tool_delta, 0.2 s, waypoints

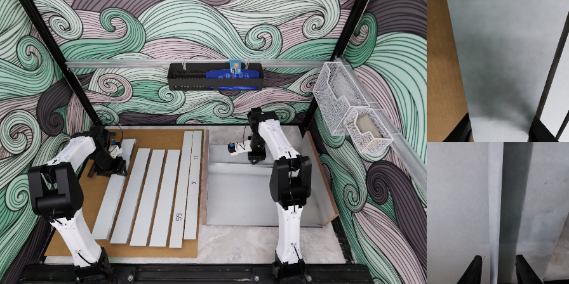R 165 767 554, -2 100 6, 3 -6 100, 38. L -417 807 502, 11 99 4, 99 -10 -1, 61. Camera 895, -1 76 65, 100 1 0

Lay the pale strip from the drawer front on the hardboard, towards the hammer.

R495497518505498503501 L496474542512497501484
